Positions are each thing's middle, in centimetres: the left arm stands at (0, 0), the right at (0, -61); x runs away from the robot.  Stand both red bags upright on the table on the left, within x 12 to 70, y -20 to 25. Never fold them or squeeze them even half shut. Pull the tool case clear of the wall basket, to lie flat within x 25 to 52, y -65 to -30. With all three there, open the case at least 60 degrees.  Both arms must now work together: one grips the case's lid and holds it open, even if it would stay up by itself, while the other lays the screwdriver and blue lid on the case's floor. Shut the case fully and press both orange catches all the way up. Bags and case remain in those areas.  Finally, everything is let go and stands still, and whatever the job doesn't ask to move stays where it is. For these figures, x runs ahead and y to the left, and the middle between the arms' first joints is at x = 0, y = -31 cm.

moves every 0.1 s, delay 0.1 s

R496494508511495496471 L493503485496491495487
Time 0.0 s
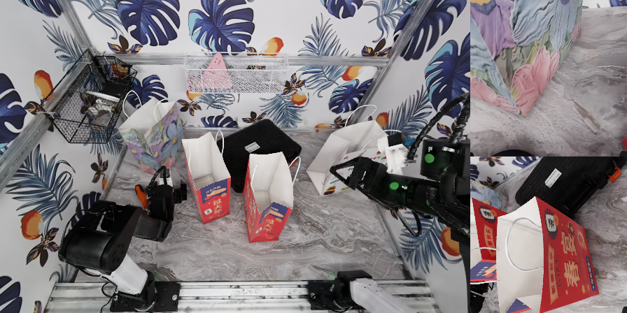C551 R568607320458563565581559496094 L438686364481538591598511515094

R493487516522490491471 L485507470492483490487
R485490518532483487469 L483496460493479487477
R480489515540479485484 L484487458495477487483
R477491510544478484492 L487485459495481491476
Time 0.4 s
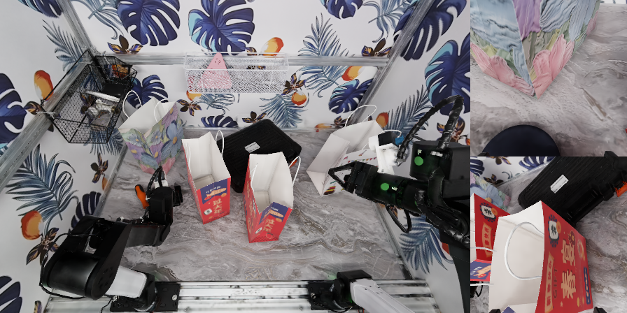C551 R565610323455558568585552511054 L436684357475542587596503526070

R476490510547479484500 L488489459492484495485
R475489510549481485500 L492492459488490502492
R476488510549483487500 L497490461486496508500
R478492507546486489500 L504484462485505515500
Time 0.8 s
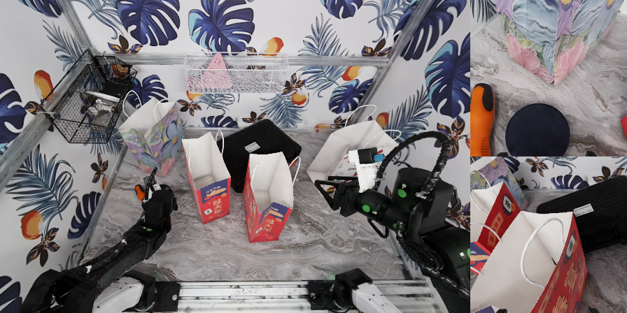C551 R558616322445539574583529547050 L435676347469546583593497537051

R479496505543488491500 L506481462484510520500
R482499501535490493500 L509480460482518526500
R486500500528492496500 L511479459481523531500
R492490501521496498500 L515473458483530535500
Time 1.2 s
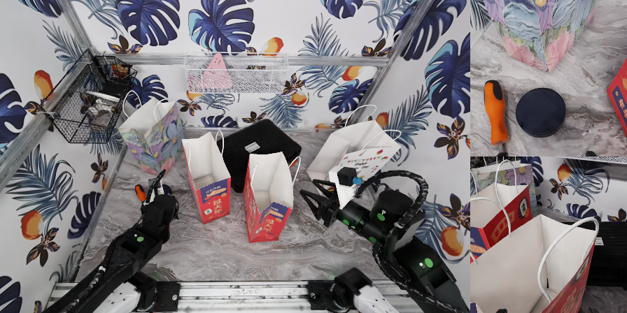C551 R551624322436522574576504564050 L441668337474549583597513522051

R496485500515498500500 L518468458486535537500
R498481500511499501500 L526457462494537533500
R500484500508500502500 L533449466501538527500
R500488499507500501500 L546440475508534513500
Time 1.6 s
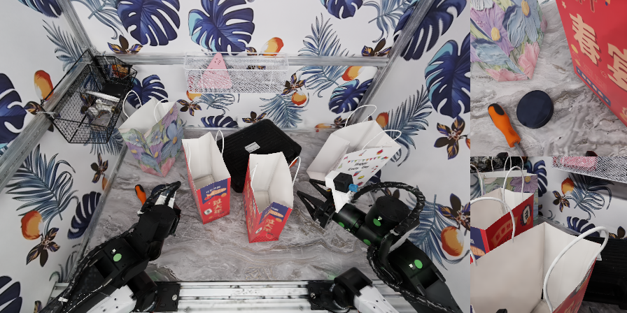C551 R549624323435516574575496566050 L452654326495550587591538484051

R500489499506500501500 L554433482512528500500
R500492499505500501500 L560433495512515485500
R500496500 L564436507509504473500
L562447524505491468500
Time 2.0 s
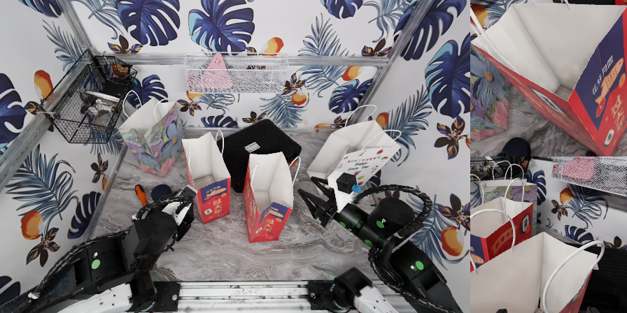C551 R550621323435511575575494566050 L471635320524541588582540459051

L559453534503483464500
L543459549502476467500
L529464559503472471500
L515469555503474478500
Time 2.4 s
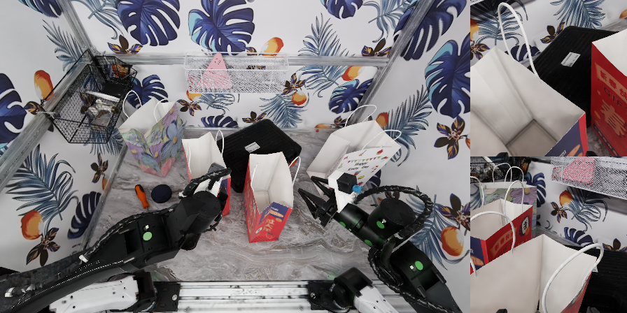C551 R550621323435510575575493566050 L491627331521537590593521470051

L506469546504478482500
L501475526504486487500
L497482513504491491500
L495488505503494494500
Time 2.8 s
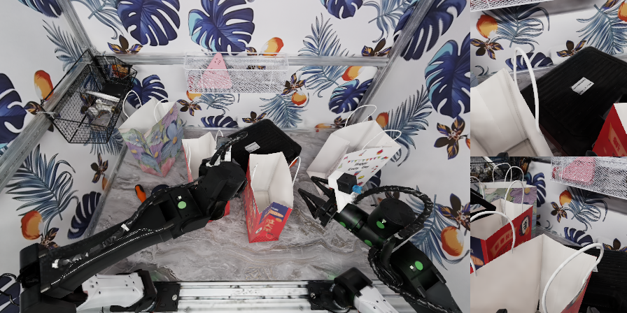C551 R550621323435510575575493566050 L496622344509535593599508488051

L495489503503496496500
L496489503503496497500
L496489503503497497500
L497490503503497497500
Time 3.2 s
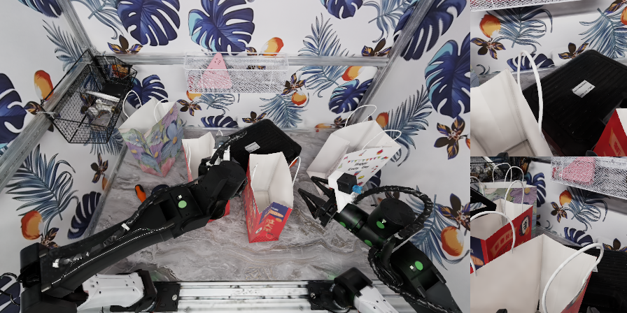C551 R550621323435510575575493566050 L495622345508534594599506490051

L498493502502498498500
L498496501
hold
hold
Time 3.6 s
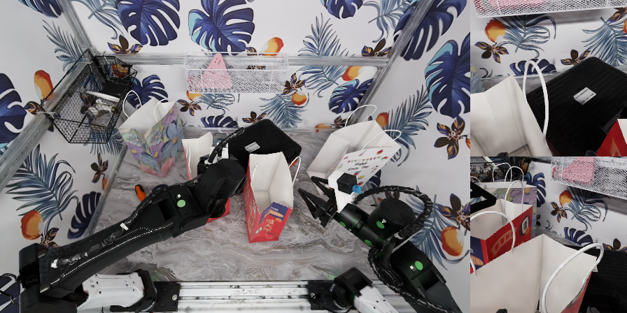C551 R550621323435510575575493566050 L494619345506532595600504492051

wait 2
R497502505501501501500 L502504506501502499500
R494503510502502502500 L504508513502503498500
R489506513502501502500 L504516518501503499500
R487506515502501502500 L505524518499503501500
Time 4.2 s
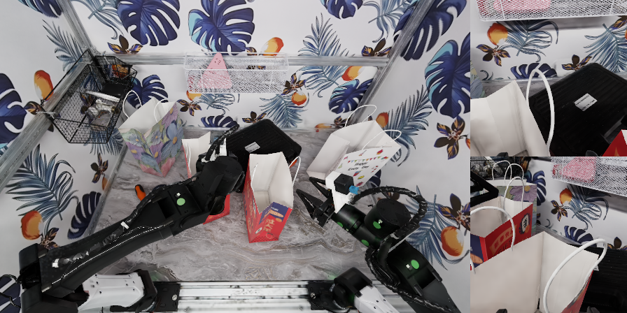C551 R548623324435511575575493566050 L493619348505530595600501494051

R487503516503501502500 L507524518498504502500
R488499516503501502500 L508522517498504503500
R489498515502501502500 L507521516498504503500
R489500514501501502500 L506522515498503504500
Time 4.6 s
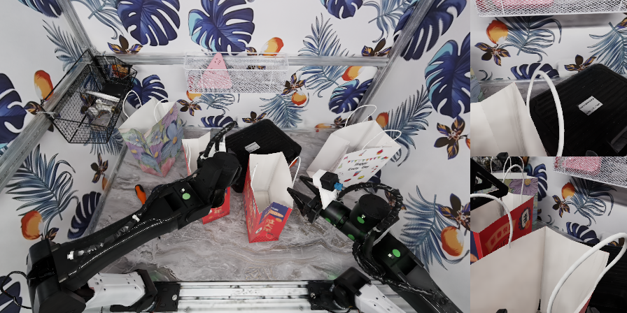C551 R544628328435512575575493566050 L493623354505530595600501495051

R492499509 L505519509498503503500
R495497505 L506516504498504503500
R498493503502501502500 L506512500498504503500
R499493502502500502500 L505510500498504503500
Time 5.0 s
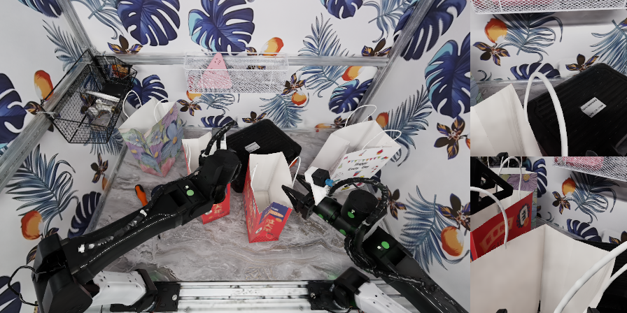C551 R542630331435514575575493566050 L493626357504530595600501495051

R499493502 L504511499498503503500
R499493501 L504511499498503503500
R500494501 L503510499498502503500
R500495501 L503507499498502502500
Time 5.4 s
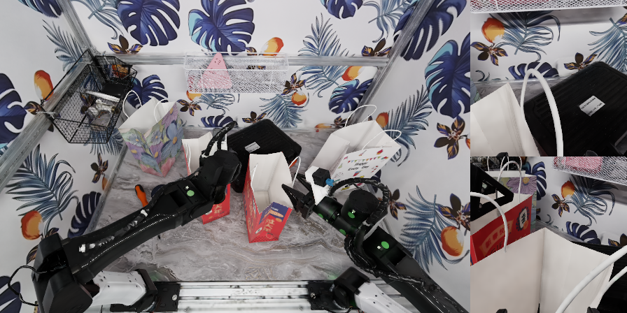C551 R542629331435513575575493566050 L494627357505531595600502493051

R500497501 L502504500
R500498500 L501503499
R500498500 L500502500
L499502500
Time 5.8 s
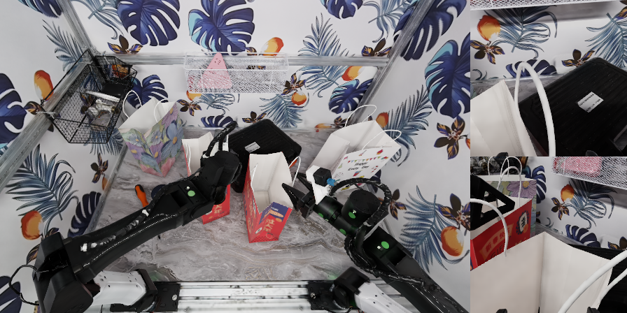C551 R542628331435511575575493566050 L494628357507532595600503492051

hold
R499498499
R499498499
hold
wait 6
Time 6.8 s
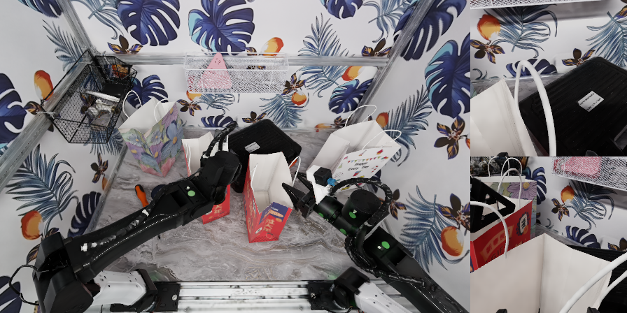C551 R542628331435511575575493566050 L494628357507532595600503492051

R501501500500500500460 L500500500500500500460
R501501500500500500460 L500500500500500500460
R500501500500500500468 L500500500500500500468
R499502500500500500489 L500500500500500500489
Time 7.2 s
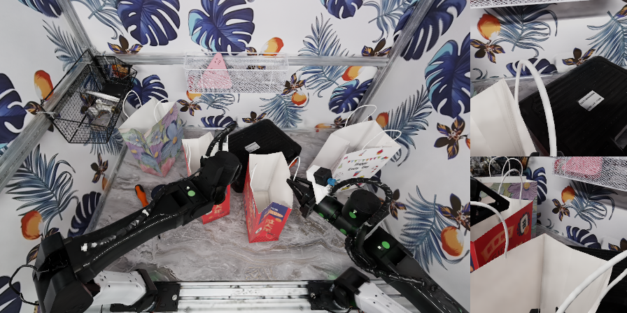C551 R541628331435511575575493566008 L494629357507532595600504492007

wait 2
R501502501
R501502501
R500502500
hold
R500502500
R501502501
R501502501
R500502501
R500502500
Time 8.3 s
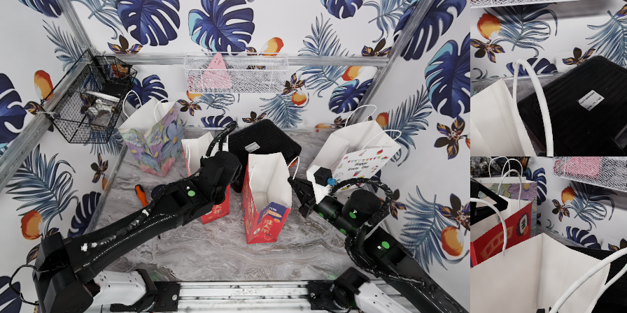C551 R541627331435510575575493566003 L494629357507532594600504492003

hold
hold
R500502500
R500502500
R500502500
R500502500
R500502500
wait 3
R500502500
hold
hold
R496495497497497498498 L495495497498501502498
R493488495496494497498 L491491493496503505498
R485460498498492499498 L477478488496505504498
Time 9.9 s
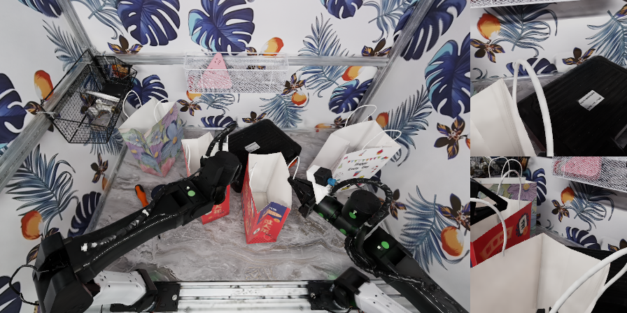C551 R541627331435511575575493566003 L494629357507533594600504492003

R478436501502491501498 L464465483497508504498
R466424514505492503498 L452458475499511501498
R457427522507493504498 L449456470500515499498
R450450535504496503498 L448467465500517499498
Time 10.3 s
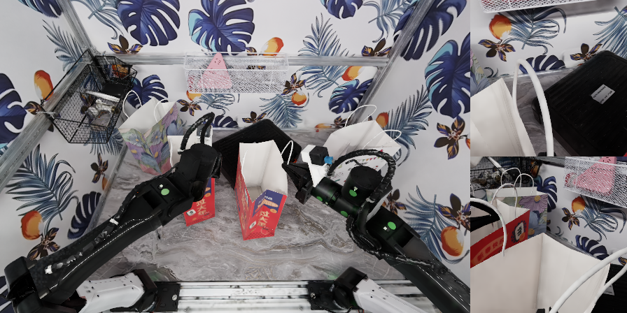C551 R533612335429513570570494572003 L481620353510535593599506488003

R449464543504500503498 L449480462499518500498
R449471549505503503498 L451494463498516501498
R450470552507505504498 L453502465498513502498
R450465553509505505498 L458505470498509502498
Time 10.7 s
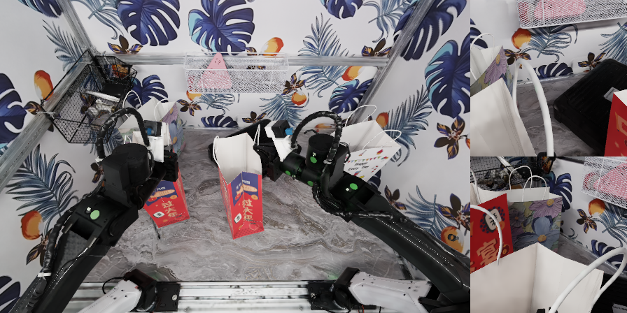C551 R514611348427521565566497575003 L457611344515532594599503483003

R449463553510504505498 L461504474499506502498
R447464552509503505498 L464501478499504501498
R446465551509503505498 L464498481501501501498
R447466547510504506498 L469498484501502501498
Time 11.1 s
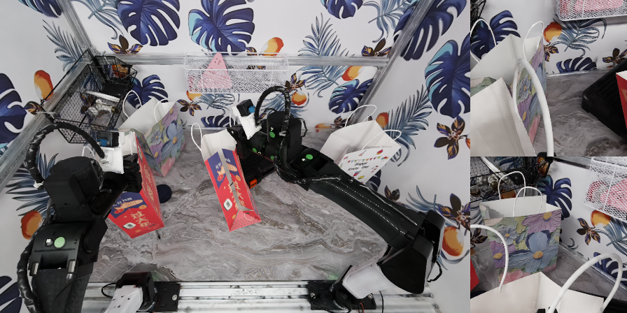C551 R496610365429522567568496574003 L437611336507532594600504491003

R449468543510505506498 L472493484502503502498
R457466534512505507498 L477494483503507503498
R464461529515505509498 L480495483504510504498
R481458520516504509498 L482501483504513504498
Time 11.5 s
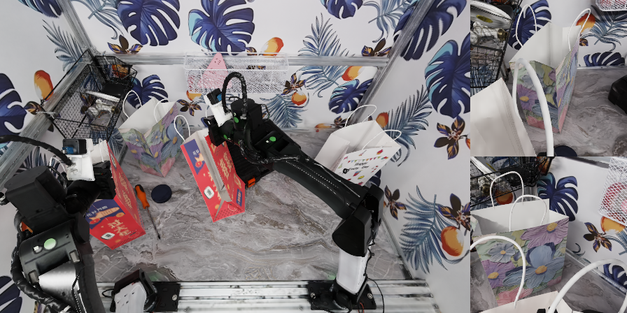C551 R478613376431526567569498572003 L420612331497534594600504502003

R492457513515503509498 L482506483504514504498
R498457507514502508498 L487512485503514502498
R499458506514501508498 L493516487503514501498
R499458506514501508498 L504515492504514501498
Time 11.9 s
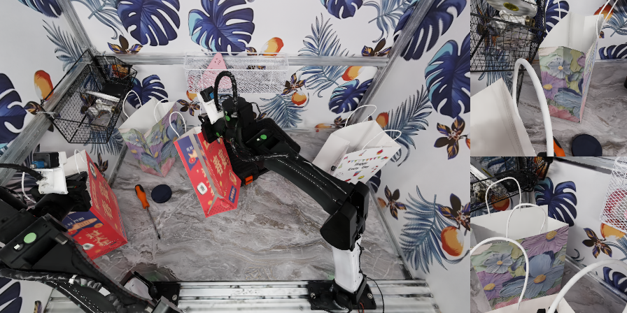C551 R475613379432525569570498571003 L407617326496534594600505502003

R499459506514501507498 L510514495504513501498
R499460505514501507498 L513512497504511501498
R500464504513501507498 L512511498504510501498
R501471504511501506498 L509512498504508500498
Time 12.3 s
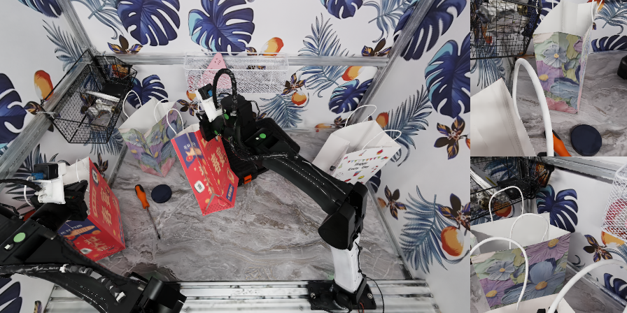C551 R474610379431521569570497571003 L405624324503535594600505495003

R501476504510501505498 L507512498503506498498
R501480503508501504498 L508506498503505498498
R502484503506501503498 L509499499503505499498
R502489502504500502498 L509496500503505499498
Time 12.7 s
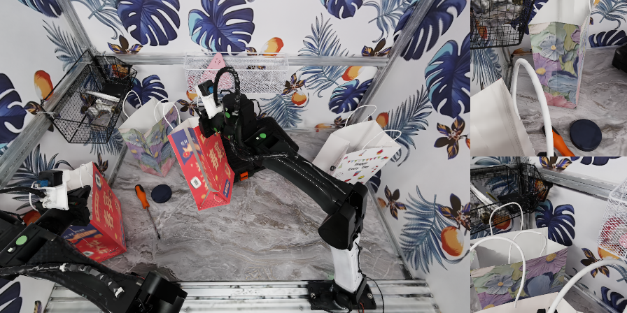C551 R473605379431515570571495571003 L405628323505535594600505493003

R502494501 L509496501503504499498
R502496501 L509495501503504498498
R499515498493499499498 L509495500503504498498
R495529495488498496498 L507496501503503498498
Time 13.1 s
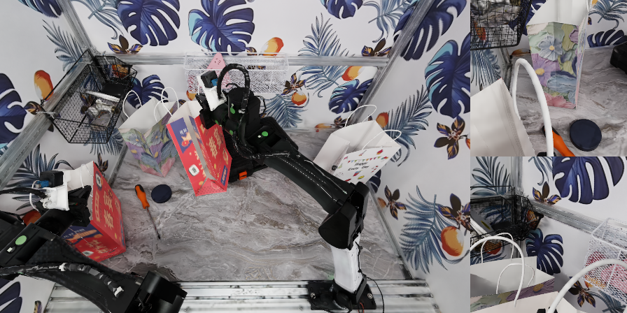C551 R475595381432500573572489568003 L405628323506534594599505492003

R495532495487498496498 L506497500502502499498
R496531497487498495498 L503498500
R497531498488499495498
R498525498490499495498
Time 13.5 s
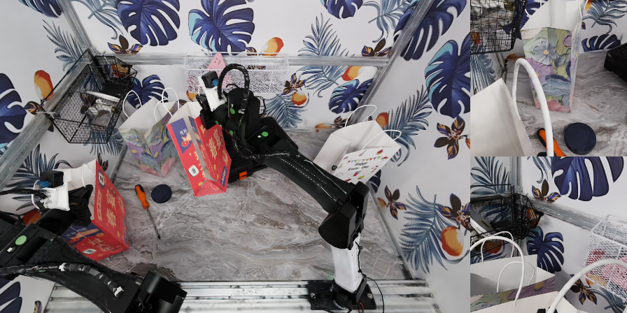C551 R475597382432503573573491568003 L407627323509532594599504489003

R498520498493499496498
R499514498495499496498
R499508498498499497498
R499502498
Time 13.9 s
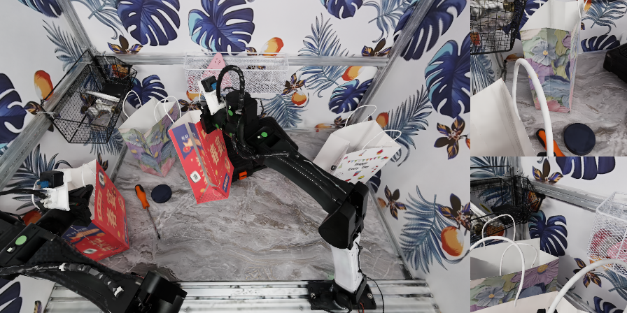C551 R475602381432510572572494569002 L407627323509532594599504489003

hold
hold
R501478493508497506498
R504456487516495513498
R507450482521493517498
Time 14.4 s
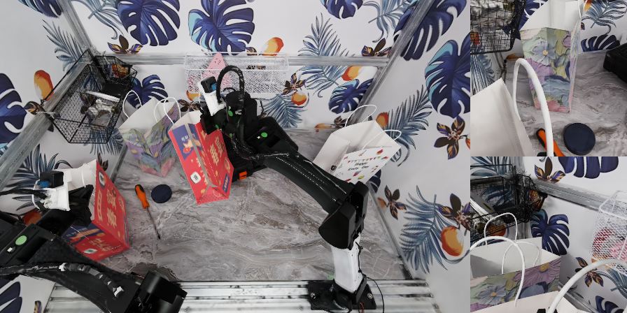C551 R475603381431509571571494570002 L407627323509532594599504489003

R512444480525492520498
R515445480527492522498
R516448480528492523498
R516455482528493522498
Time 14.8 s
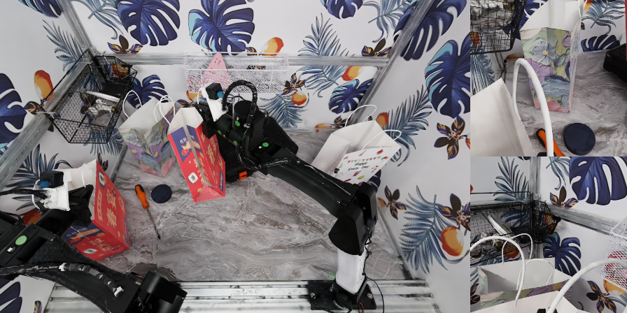C551 R474599376424492565566493575002 L407627323509532594599504489003

R517461484527494521498
R516470488523495518498
R513478492520496515498
R511482495514498511498
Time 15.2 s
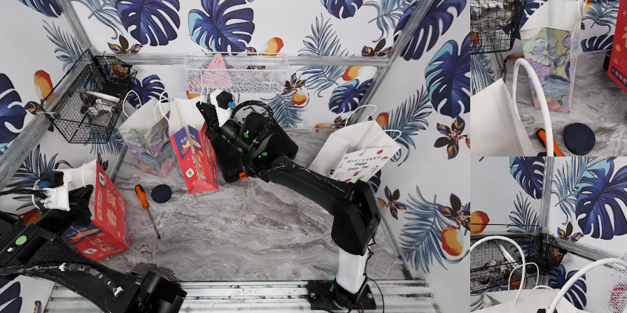C551 R477595373423467555561488578002 L407627323509532594599504489003

R507488498510499508498
R504495501506500505498
R502500503504501503498
R501504505
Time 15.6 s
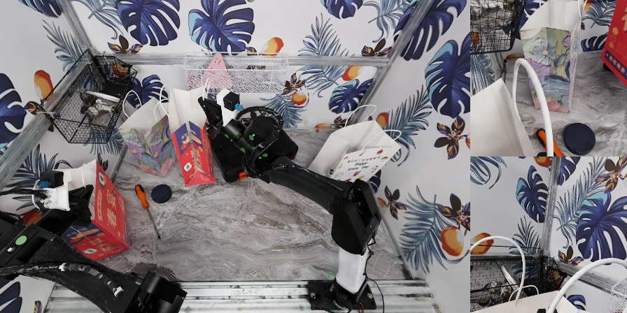C551 R478590371425459552561486578002 L407627323509532594599504489003

R501506506
R501506506
R501504504
R502500502
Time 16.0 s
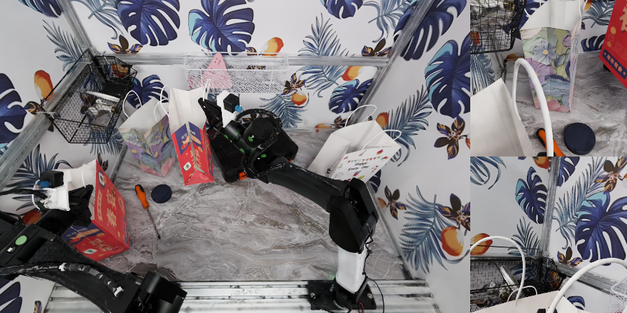C551 R478592372425458551561486578002 L407628323509532594599504489003

R501497500
R501498499
hold
hold
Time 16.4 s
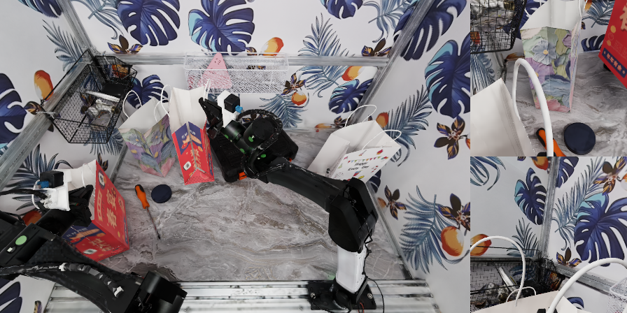C551 R479592372425457551562486577002 L407628323509532594599504489003

hold
hold
hold
hold
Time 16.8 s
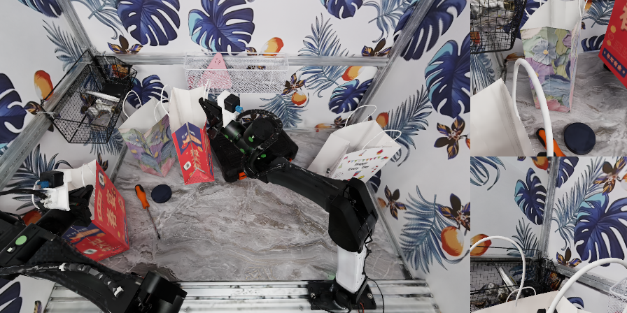C551 R479592372425457551562486577002 L407628323509532594599504489003

hold
hold
hold
hold
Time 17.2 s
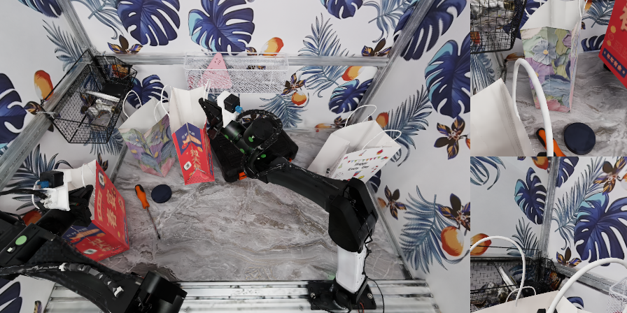C551 R479592372425458551562485577002 L407628323509532594599504489003

hold
R495502511499512499499
R489506523498523498499
R476508528498529499499
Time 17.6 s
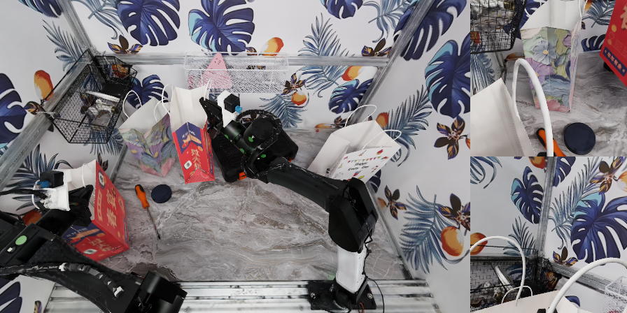C551 R479592374428458555566485574002 L407628323509532594599504489003

R460512525499529499499
R457521520499526500499
R461526519499524500499
R473530517499519501499
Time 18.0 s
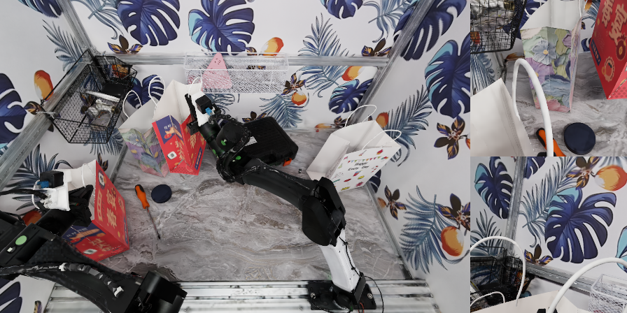C551 R466595379444456570582485556002 L407628323509532594599504489003

R482531515500515502499
R490534512500510502499
R494533508501507503499
R496530504501504503499
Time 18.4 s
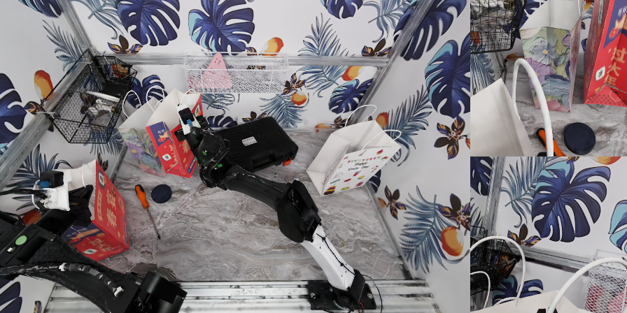C551 R459608385454459579589484543002 L407628323509532594599504489003

R496528502502502503499
R496527500
R495530500
R495532501500499499499
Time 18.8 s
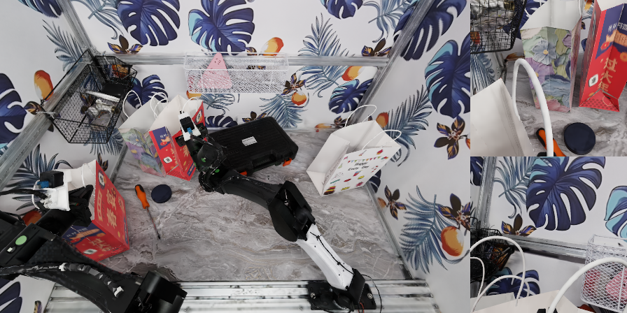C551 R459616387458457580590486540002 L407628323509532594599504489003

R495531502
R495522501
R496513500
R496509499
